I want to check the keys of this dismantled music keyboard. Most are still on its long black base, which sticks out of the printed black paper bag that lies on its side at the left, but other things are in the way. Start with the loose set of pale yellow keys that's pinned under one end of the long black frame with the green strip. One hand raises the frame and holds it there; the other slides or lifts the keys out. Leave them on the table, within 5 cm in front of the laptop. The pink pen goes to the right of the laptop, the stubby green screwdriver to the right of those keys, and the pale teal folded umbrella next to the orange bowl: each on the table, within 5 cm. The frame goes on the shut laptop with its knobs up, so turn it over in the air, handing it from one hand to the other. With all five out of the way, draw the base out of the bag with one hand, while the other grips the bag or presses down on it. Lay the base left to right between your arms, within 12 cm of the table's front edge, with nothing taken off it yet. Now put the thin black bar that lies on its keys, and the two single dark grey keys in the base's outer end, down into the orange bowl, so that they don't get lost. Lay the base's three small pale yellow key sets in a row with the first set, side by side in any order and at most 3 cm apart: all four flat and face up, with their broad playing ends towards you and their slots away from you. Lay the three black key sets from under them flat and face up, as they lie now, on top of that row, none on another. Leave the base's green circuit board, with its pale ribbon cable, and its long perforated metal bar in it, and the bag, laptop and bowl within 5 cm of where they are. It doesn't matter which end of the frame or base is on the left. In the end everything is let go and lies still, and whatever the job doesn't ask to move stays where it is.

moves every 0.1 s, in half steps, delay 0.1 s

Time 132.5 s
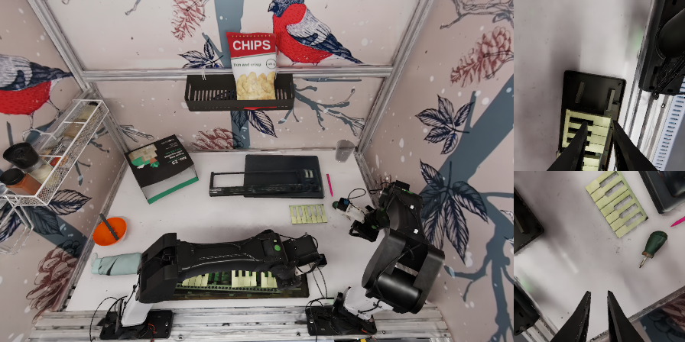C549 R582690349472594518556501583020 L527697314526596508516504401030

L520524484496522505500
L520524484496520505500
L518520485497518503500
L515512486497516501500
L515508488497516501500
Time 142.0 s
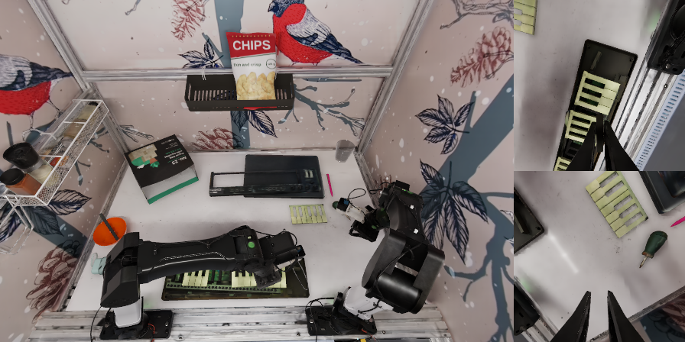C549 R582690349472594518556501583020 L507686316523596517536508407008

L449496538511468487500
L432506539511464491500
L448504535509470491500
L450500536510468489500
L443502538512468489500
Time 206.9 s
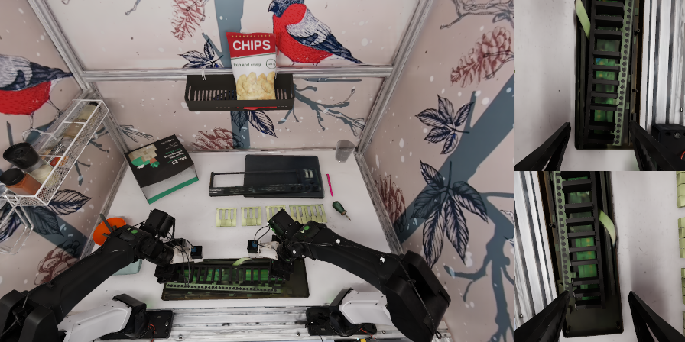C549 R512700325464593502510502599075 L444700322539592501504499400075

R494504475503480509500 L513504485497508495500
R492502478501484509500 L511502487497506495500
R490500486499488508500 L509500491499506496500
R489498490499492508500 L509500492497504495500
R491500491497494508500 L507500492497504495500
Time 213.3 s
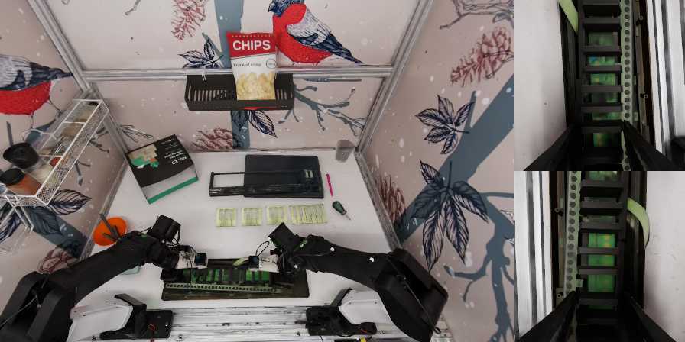C549 R512709319460592499502502600057 L446707323543590500498501400057

R516428528 L507446511
R535446546 L517460525492500504490
R549468550497494497490 L521478532491498503490
R549482548494488498490 L528490543491496503490
R543486548496484501490 L532496551493496502490
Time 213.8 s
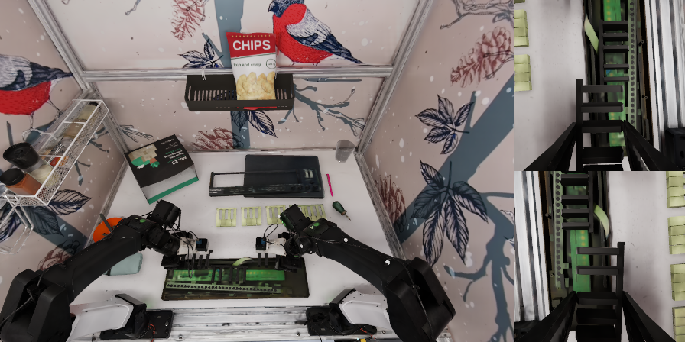C549 R520698332461592502507500600057 L450697332543590499498500400057

R544490553497484503490 L539498559495496503490
R527490534499484504490 L528500543
R525490538498482506490 L530502548
R528490543498484506490 L531504553499496502490
R537490559498486506490 L539506566
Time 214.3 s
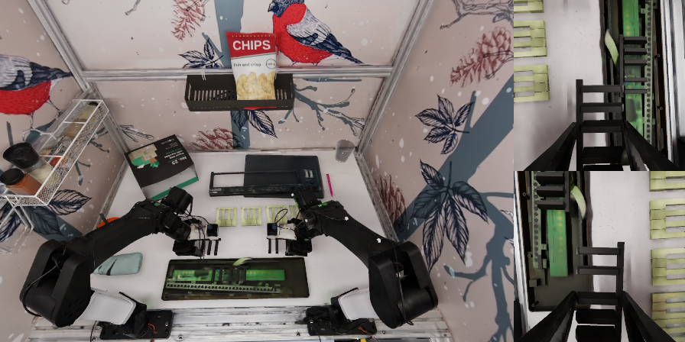C549 R528698343461592501504501600057 L456696341543590498499498400057

R527492540500488506490 L530506550
R525490538498486506490 L530504550501494503490
R528492541498488506490 L531506553499494504490
R535492558496488505490 L539506568499494504490
R528494541496490505490 L526510549499496504490
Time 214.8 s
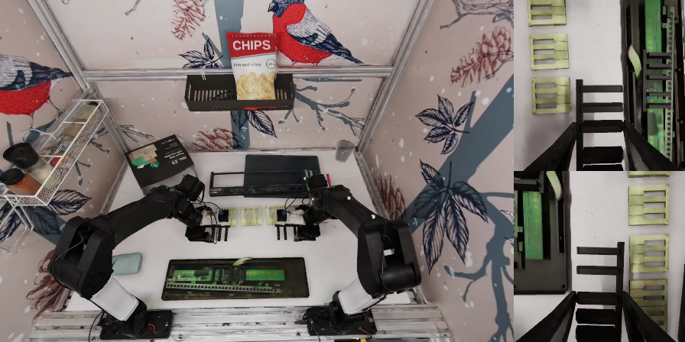C549 R537698358461592501502499600057 L465696355543590500501499400057

R527494539496490505490 L525512546497496503490
R530496537496490507490 L528514547497496503490
R535496552496490507490 L538514563497496503490
R527498539496492507490 L526516542496496505490
R526502536494492506490 L525522538496496505490
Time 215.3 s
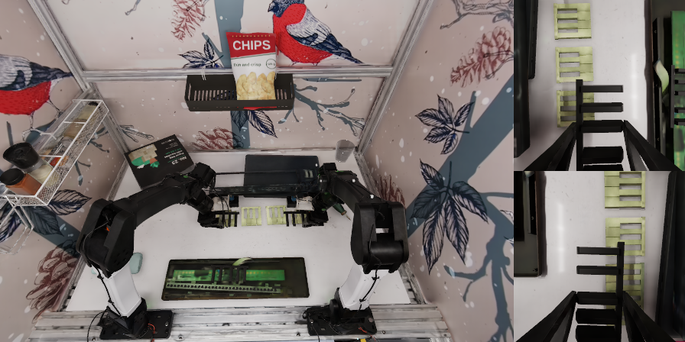C549 R546698369461592502501498600057 L471697367544590501502500400057

R528508537494492506490 L525528540494494506490
R533512551494492506490 L534534556496494505490
R527510534494494506490 L525532540496496505490
R518520521494494506490 L515542524494496506490
R509528509492492506490 L509546516496498505490
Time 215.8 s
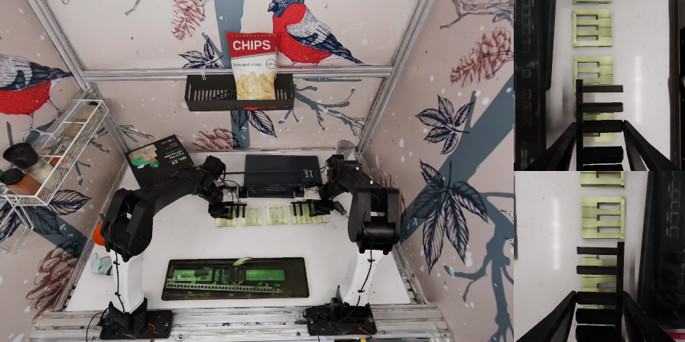C549 R553701379461592502500498600057 L477700376543590502504500400057

R509536511492494506490 L509550518496498505490
R507534511494494506490 L508550515
R506524508496496505490 L508538515
R502518507498496506490 L506532513
R498516506500496506490 L506528508
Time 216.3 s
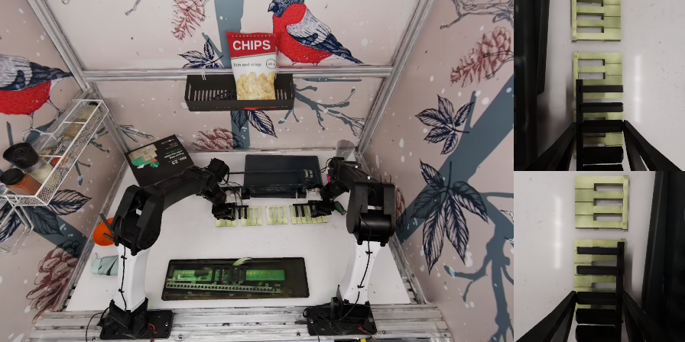C549 R555708381461592498497501600057 L478707378543591500504498400057

R496518501498498506490 L503530505
R494520498 L502532501
R493522496496498505490 L501536498
R492526491496498507490 L497540495
R494526487494498506490 L496542492496498505490
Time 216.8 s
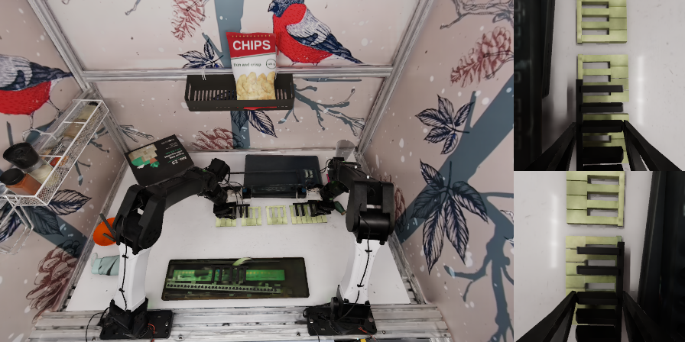C549 R555710383461592500497498600057 L479708380544590502504500400057

R492522485494498506490 L495540490494498504490
R492514485494498506490 L496534488494498504490
R492512485494498506490 L495532490494498504490
R492510485492498506490 L494530487494498506490
R492510485492498506490 L494530487494498506490
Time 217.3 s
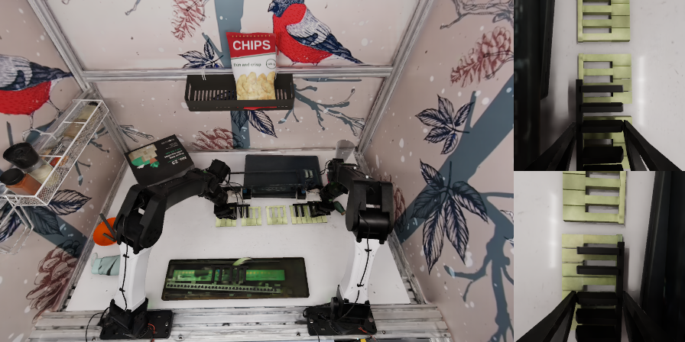C549 R555711383461592500496498600057 L479709380544590503505500400057

R492510485492500506490 L494526487494500504490
R494506485494500504490 L496516492
R497502489 L498506499
R498498493
hold
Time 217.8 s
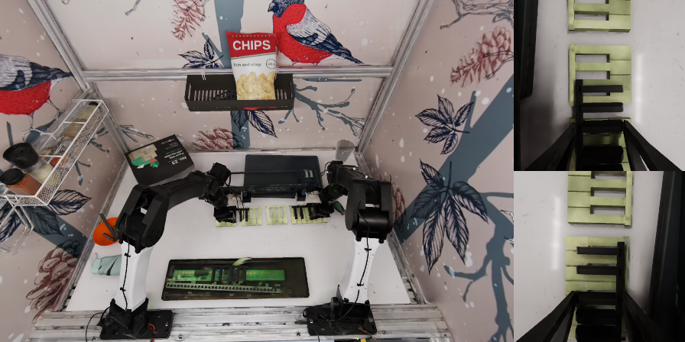C549 R554713382459591497496501600057 L478713378542591500505498400057

hold
hold
hold
hold
R501498503500500500518 L499498502502500501518
R501498503500500500518 L500498500502500501518
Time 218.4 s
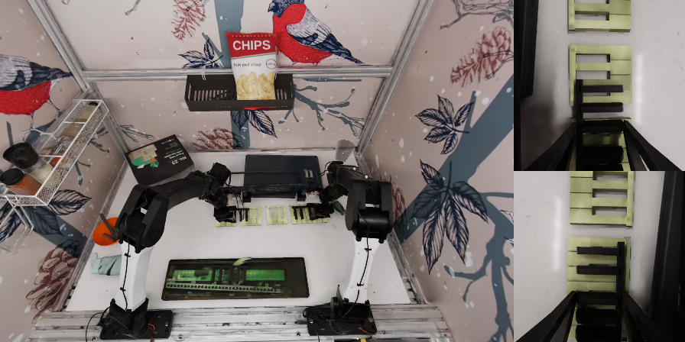C549 R554713381459591497496502600061 L478713378542591500505498400061

R501498503500500500513 L500498500502500501513
R501498504
R501498504
R501498504
R501476504 L501472498
R501454503 L501448498
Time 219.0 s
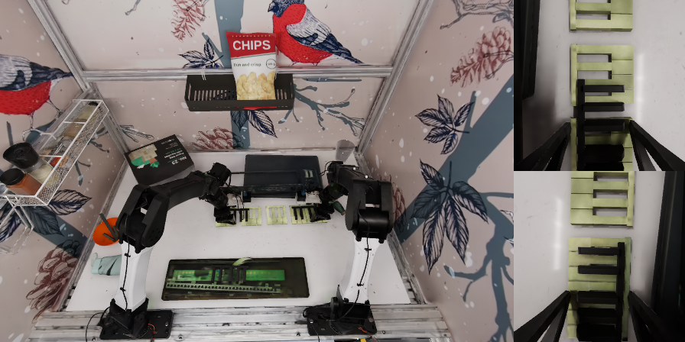C549 R554712381459591496496502600074 L478713379541591501505499400074

R506434500501504498500 L501422484
R511422493501506498500 L503398473
R522426484501516496500 L503398448
R532432479503522492500 L502408431503500497500
R539446477501528492500 L496430417
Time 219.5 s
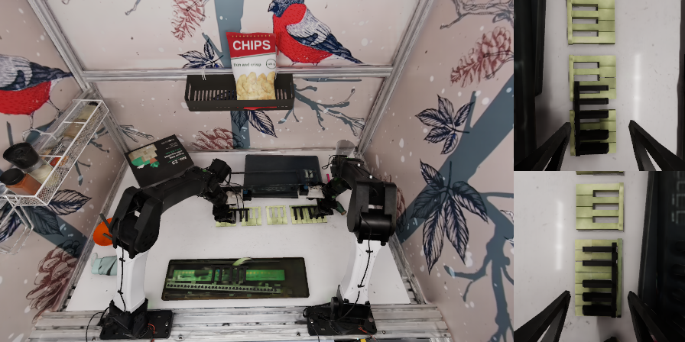C549 R556702381458591499501501600074 L479701373542591501504500400074

R541460472499530491500 L494458410
R542472468496532488500 L492472409498498499500
R544474468496532488500 L494476411
R546472471498532487500 L499474420503498497500
R547470473498532487500 L502474425506498496500
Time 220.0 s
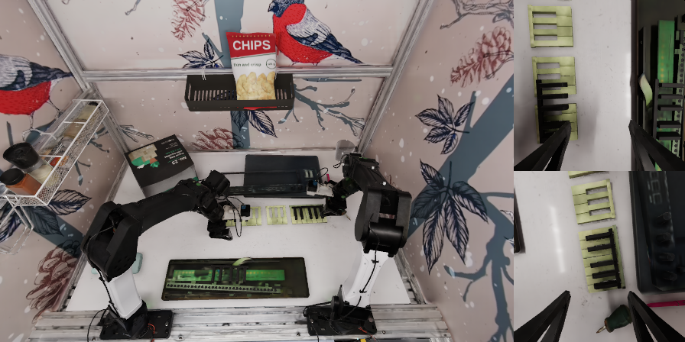C549 R564696377461592505519502598074 L477697352539592497501496400074

R547470473498532487500 L504476425506498496500
R532478479498524487500 L503484423506496496500
R520488484499516489500 L503488423506496496500
R511494487499508491500 L502492431504494495500
R508498490498506493500 L504490457504494495500
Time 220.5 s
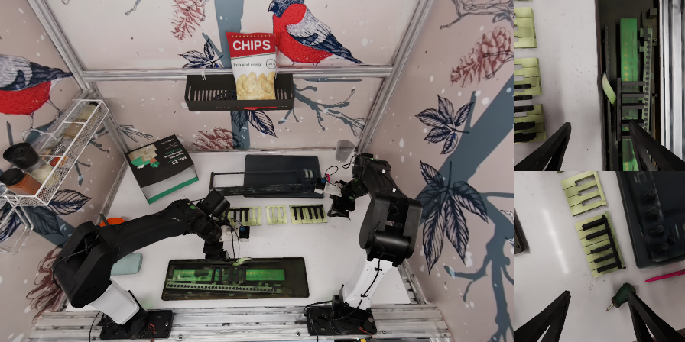C549 R569693375465593509531502595074 L477697333539592496498496400074

R507496492500504494500 L504494470504492493500
R507496492500504494500 L504500474506492494500
R506494494502504494500 L503502472506494496500
R503494499 L506498477504496495500
R502496501 L506494487504496493500
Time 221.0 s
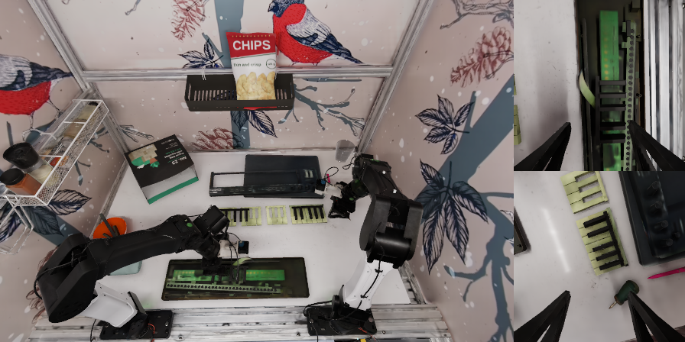C549 R570692373468594509533502594074 L477700325539592496499497400074

R503500505 L505492491504494493500
R503502505 L505492491504496493500
R501502504 L507490492506496494500
L506492489504496495500
L505492491504496495500
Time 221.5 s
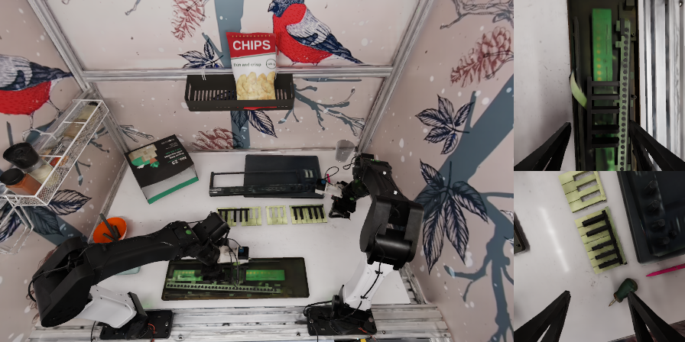C549 R570692374469594510533501594074 L477701322539592497499497400074

L503490497504496495500
L504488501504496495500
L504486506504496495500
L504488506504498495500
L504488506504498495500
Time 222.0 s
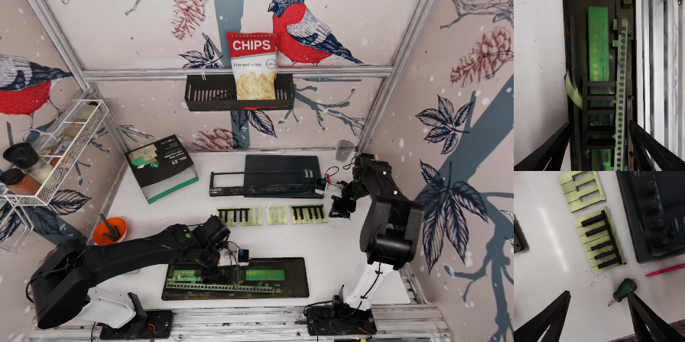C549 R570692374469594510533501594074 L477702321539592497500497400074

L505486504504498495500
L503488503504498495500
L501492503
hold
hold
hold
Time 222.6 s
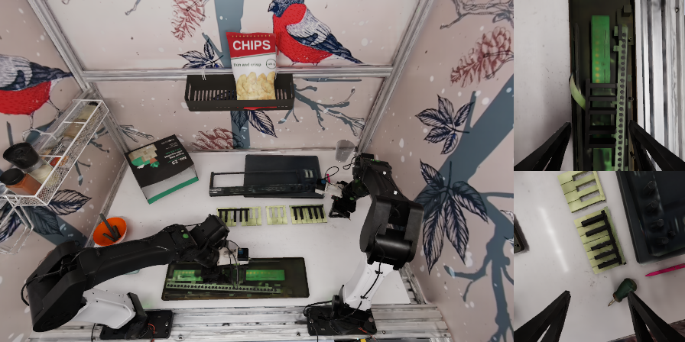C549 R570692374469594510533501594074 L477700321542591499500499400074

L503518497499502502500
L508530496500504500500
L508532494
L505534497
L506528500
L506528502
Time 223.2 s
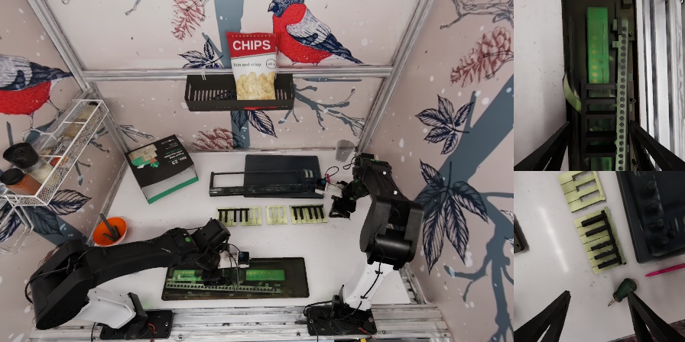C549 R570692374469594510533501594074 L478705320542591499499499400074

L506526502
L504526501
L504524501
L502526501
L502520501
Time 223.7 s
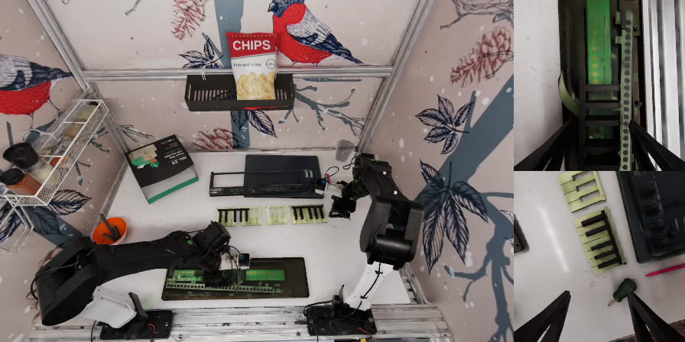C549 R570692374469594510533501594074 L478708321542591499499500400074

L503516499
L503510499
L501510498
L499510497
L499510497
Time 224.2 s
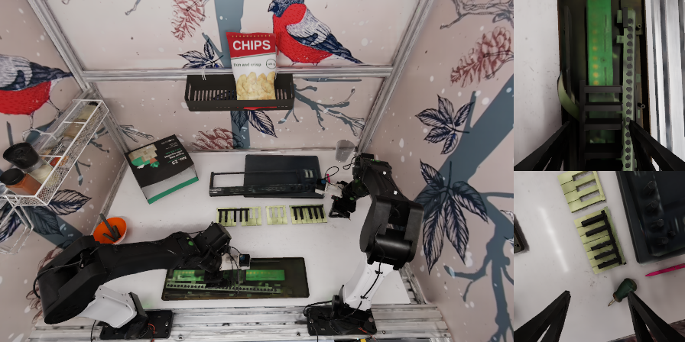C549 R570692374469594510533501594074 L478709321542591500499500400074

L499508497
L501504498
hold
hold
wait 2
L500500500500502500475
